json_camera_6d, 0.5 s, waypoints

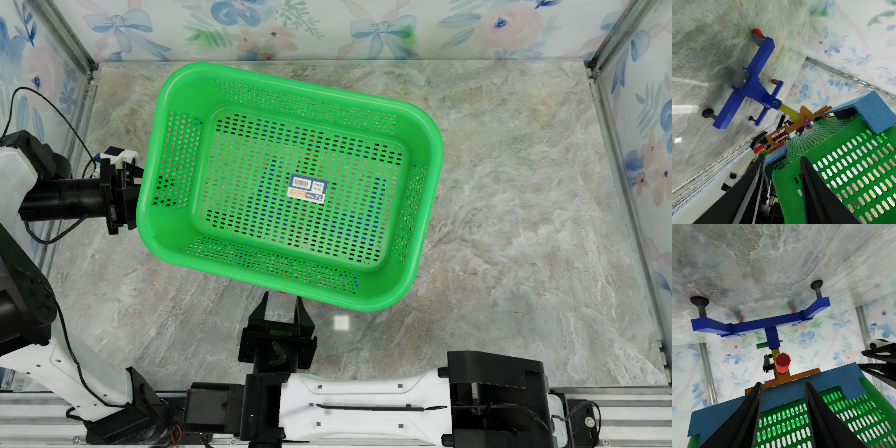R -82 119 706, -1 -66 75, -98 -16 -15, 45. L -265 -47 731, 93 -8 36, 19 -73 -65, 38. Camera 844, -1 -39 -92
{"right": {"position": [-0.082, 0.119, 0.706], "rotation": [-0.221, 0.736, 0.639, -0.975, -0.161, -0.151], "gripper": 0.045}, "left": {"position": [-0.265, -0.047, 0.731], "rotation": [-0.319, -0.674, 0.667, 0.186, -0.734, -0.653], "gripper": 0.038}}

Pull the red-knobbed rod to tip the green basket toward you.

{"right": {"position": [-0.077, 0.113, 0.698], "rotation": [-0.236, 0.724, 0.648, -0.972, -0.174, -0.159], "gripper": 0.045}, "left": {"position": [-0.265, -0.047, 0.731], "rotation": [-0.322, -0.673, 0.666, 0.183, -0.735, -0.653], "gripper": 0.037}}
